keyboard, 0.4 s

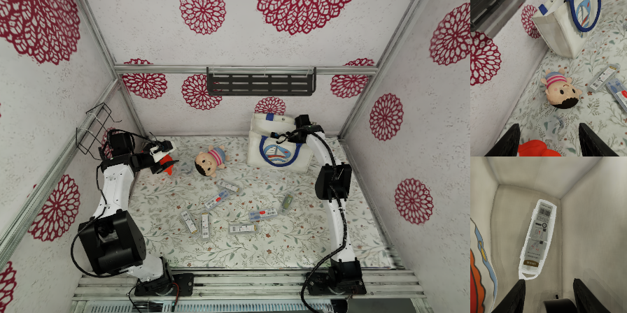R 229 796 721, -49 79 36, 17 -31 93, 50. L -241 618 525, 63 45 63, 43 47 -77, 58. Camera 886, 0 77 64, 100 0 0

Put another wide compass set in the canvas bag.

R> d4 r51 s4 i5 q2 j5 x1 L> x1
